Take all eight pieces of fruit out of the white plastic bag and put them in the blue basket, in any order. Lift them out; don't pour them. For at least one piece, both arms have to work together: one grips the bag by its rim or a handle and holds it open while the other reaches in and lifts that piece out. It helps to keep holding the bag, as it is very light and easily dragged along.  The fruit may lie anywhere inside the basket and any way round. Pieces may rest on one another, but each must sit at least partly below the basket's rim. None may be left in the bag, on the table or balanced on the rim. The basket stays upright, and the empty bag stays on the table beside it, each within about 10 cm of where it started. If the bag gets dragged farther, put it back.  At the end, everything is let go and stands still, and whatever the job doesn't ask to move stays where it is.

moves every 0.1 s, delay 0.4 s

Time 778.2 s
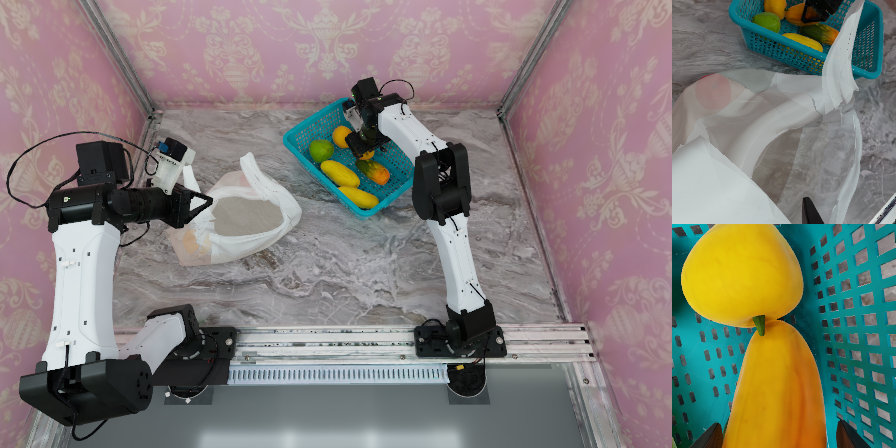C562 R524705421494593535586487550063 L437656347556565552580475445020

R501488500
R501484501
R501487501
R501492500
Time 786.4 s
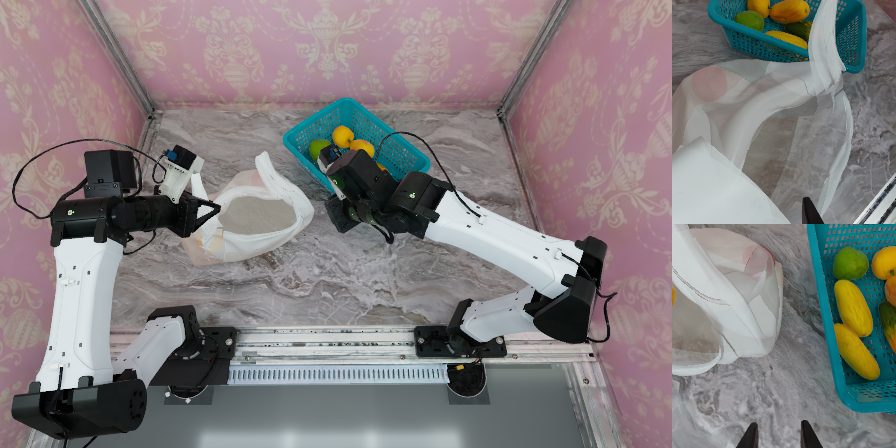C562 R503659346463576553582499558023 L442655343558564550577475442020

R433495502502505504500
R439500503502506504500
R445505503502506504500
R458516504501506503500
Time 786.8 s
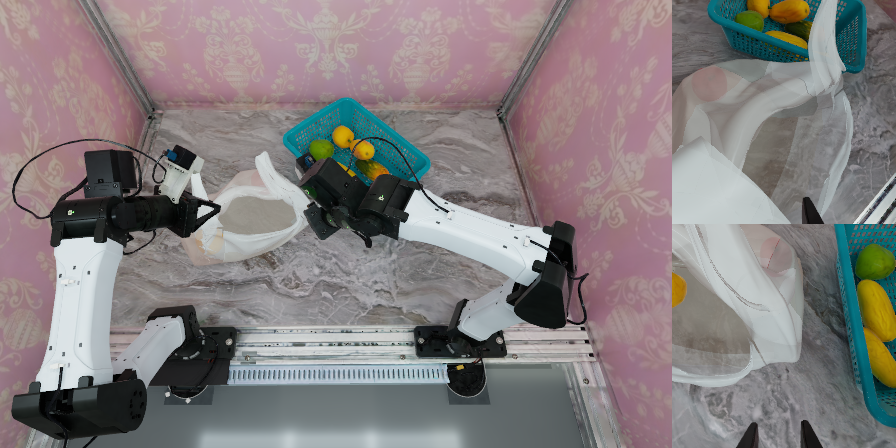C562 R488663343464579550579497561023 L442655343558564550577475442020

R466524504501505503500
R482527498503504505500
R490526492506504508500
R498535489506503507520
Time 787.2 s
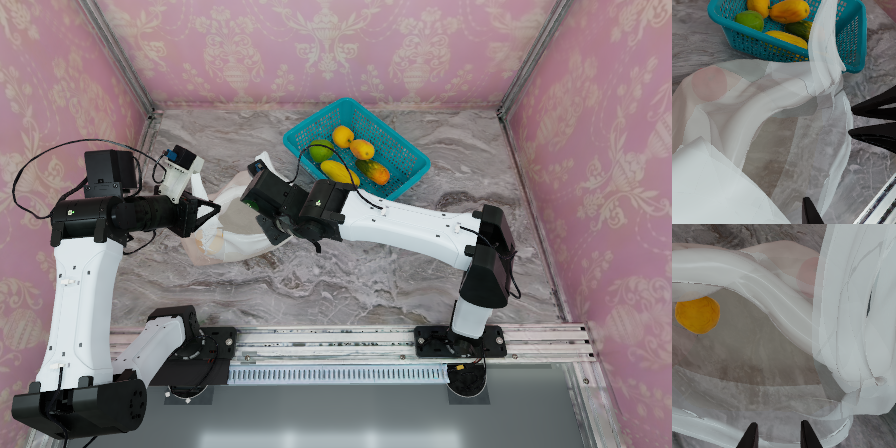C562 R468668343464578551580497560023 L442655343558564550577475442020

R498536491506503507520
R494529502505503509540
R491527509504503509537
R486528521501503506525
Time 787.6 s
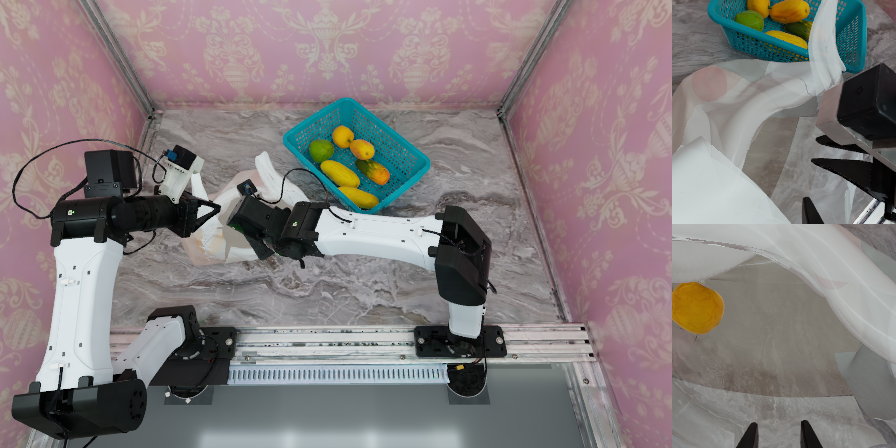C562 R465684339467579552581495559032 L442655343558564550577475442020

R485535530497503502507
R483531541495503497500
R480519549493502495500
R477503549494500496500
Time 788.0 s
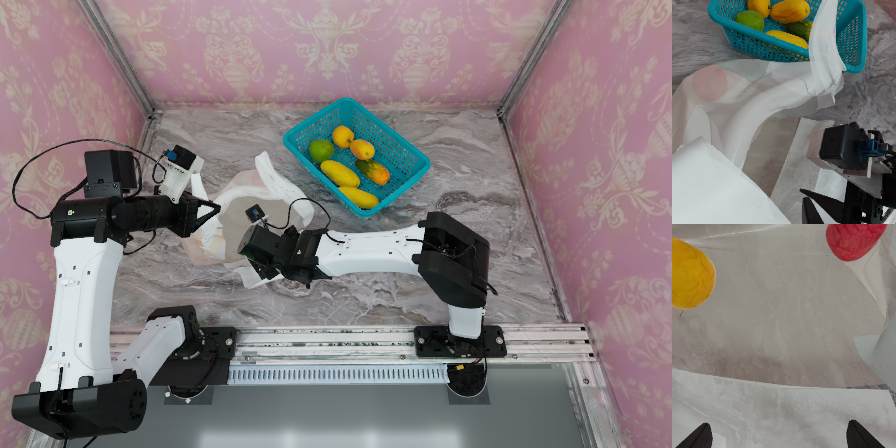C562 R464696338464576554581497559080 L442655343558564550577475442020

R482501543494499494500
R489503537495499492500
R491506535496499491500
R494507534498500492500
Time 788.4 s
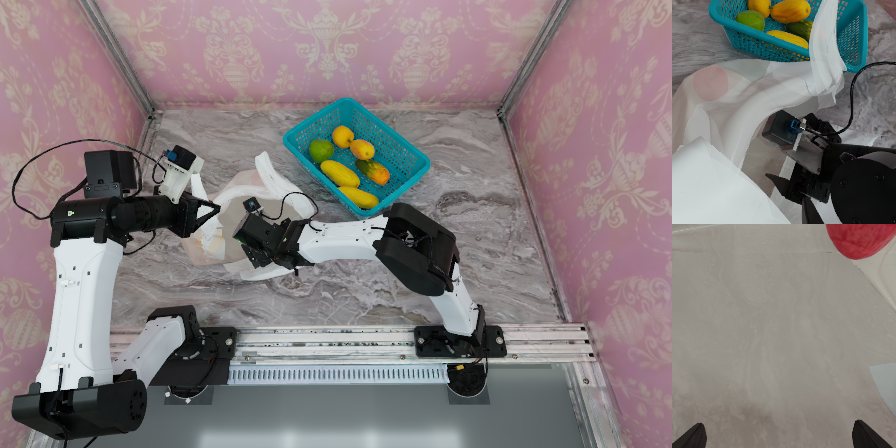C562 R458705353468579553584498554081 L442655343558564550578475442020

R496506535500502493500
R503505534504502492500
R509503536508503491500
R517501536512502488500
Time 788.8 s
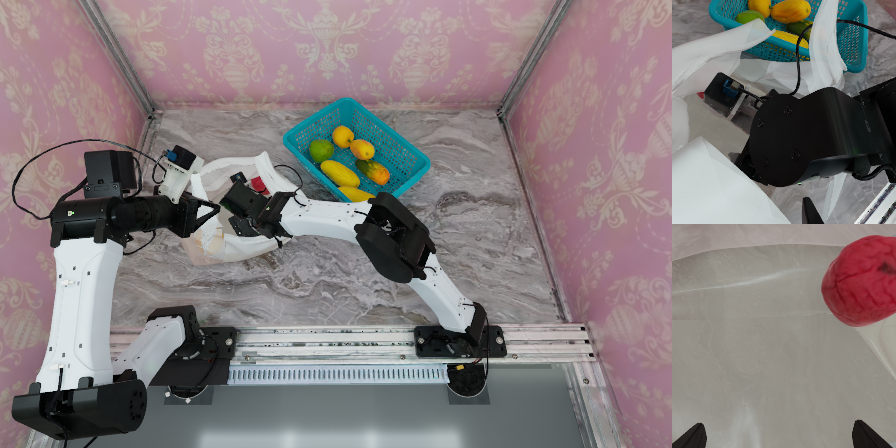C562 R450703366470580552584496554081 L442655343558564550578475442020

R519499537515502487500
R517496534515501488500 L501498500
R513494532515501490500 L501498500
R510494526512501493500 L501498500
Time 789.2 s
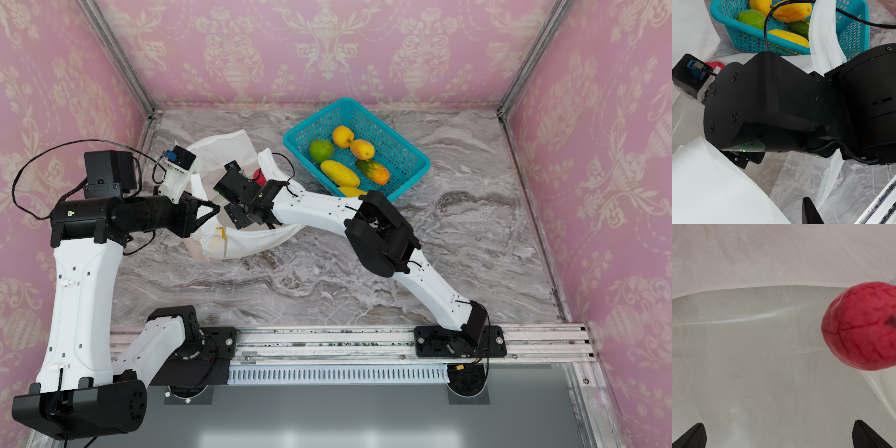C562 R450705376475578557584489553081 L441656343557565550578475442020

R508495522510502495500 L501498500
R507497516507502496500 L501498500
R506500512504502497500 L501498500
R506502509502502498500 L501498500
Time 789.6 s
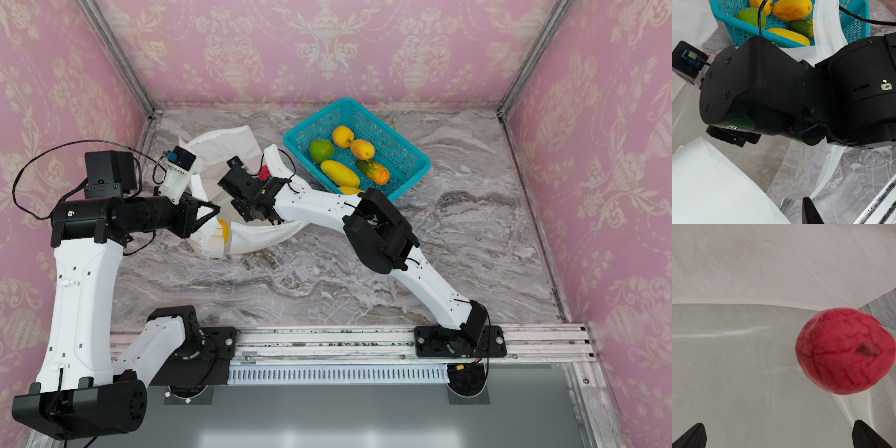C562 R453704383481572566582474551081 L441656343557565550578475442020

R506504508502502498500 L501498500
R505503508 L501498500
R506504508 L501498500
R505504506 L501498500
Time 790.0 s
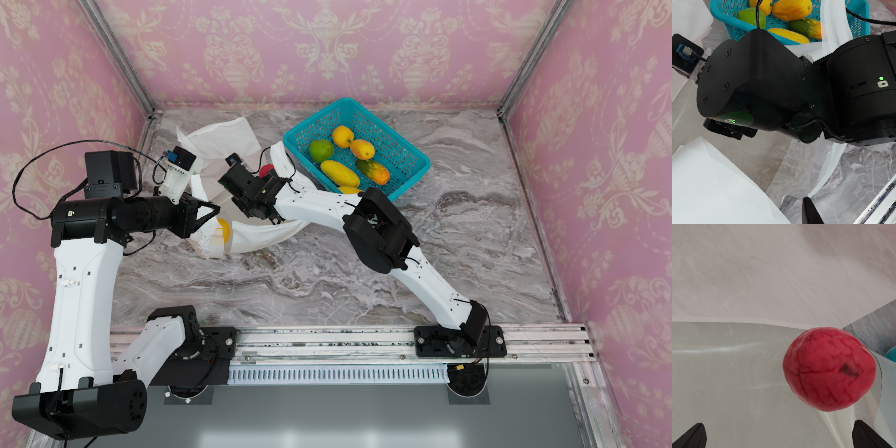C562 R453703385482570570581471550081 L441656343557565550578475442020

R504503505 L501498500
R502500502
hold
R499498500
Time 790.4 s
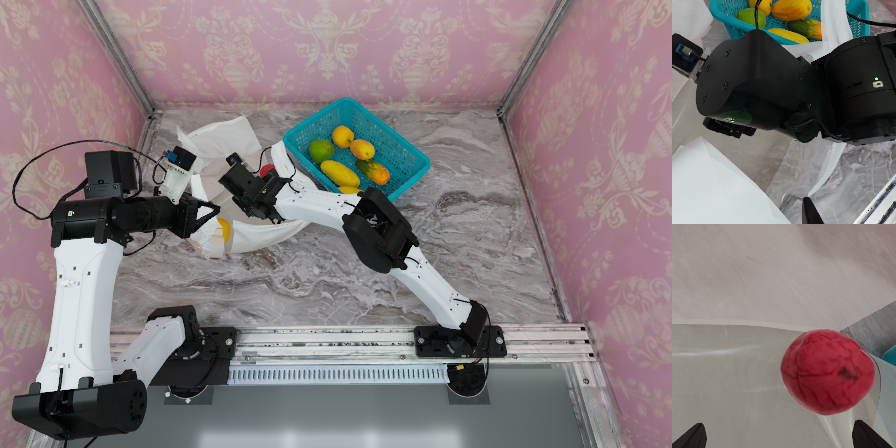C562 R454703386484569571582469549081 L442656343558565550578475442020

R498498499
R498498499
R498498499
R499498499
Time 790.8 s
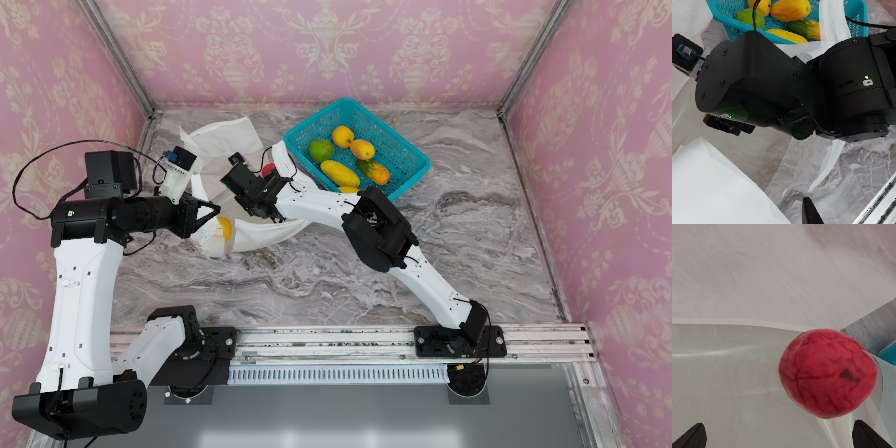C562 R455704387485569571582468548081 L442655342558564550578475442020

R499498500
R499498500
R499498500
R500495501 L499500499
R502492503501499500500 L497499497
R507492507503499497505 L495499495
R512492510504499495505 L492500493
R515493512504499494500 L492501492
R517496512504499493500 L493501491
R514497509503500494500 L496501492
R511496506502500496500 L499501493
R507494503 L501501494
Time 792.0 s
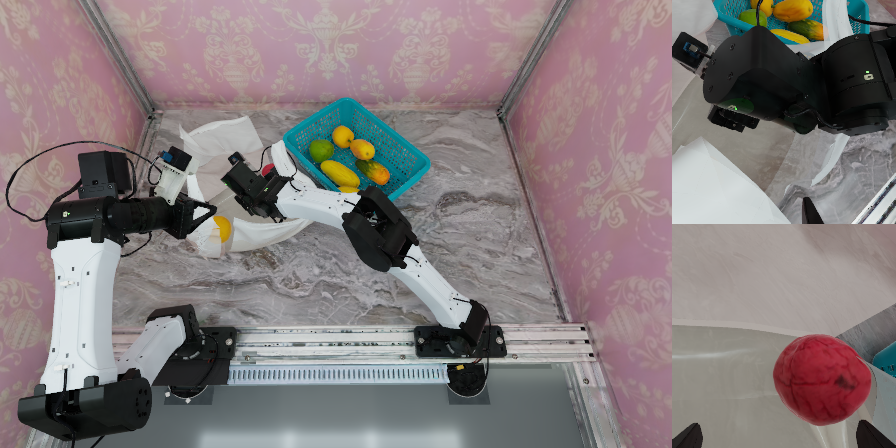C562 R456704389486568572580464549086 L439655342557564551578475443020

R505494502 L501501496
R505494502 L500500497
R505494502 L500500498
R505495501 L500500498
